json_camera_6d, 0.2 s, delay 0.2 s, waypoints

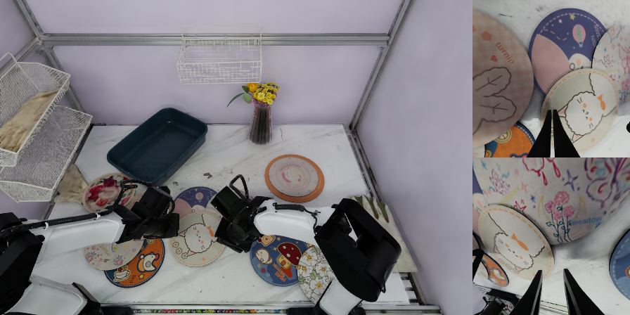R -27 251 813, -30 53 79, 89 45 3, 28. L -193 218 853, 26 29 92, 96 -12 -24, 0. Camera 824, 0 -64 -76
{"right": {"position": [-0.027, 0.251, 0.813], "rotation": [0.344, -0.717, 0.606, 0.890, 0.454, 0.032], "gripper": 0.028}, "left": {"position": [-0.193, 0.218, 0.853], "rotation": [-0.043, -0.948, 0.315, 0.964, -0.123, -0.237], "gripper": 0.000}}

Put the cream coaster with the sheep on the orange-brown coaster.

{"right": {"position": [-0.025, 0.265, 0.822], "rotation": [0.339, -0.716, 0.610, 0.903, 0.429, 0.001], "gripper": 0.029}, "left": {"position": [-0.194, 0.224, 0.859], "rotation": [-0.044, -0.950, 0.309, 0.963, -0.123, -0.241], "gripper": 0.000}}
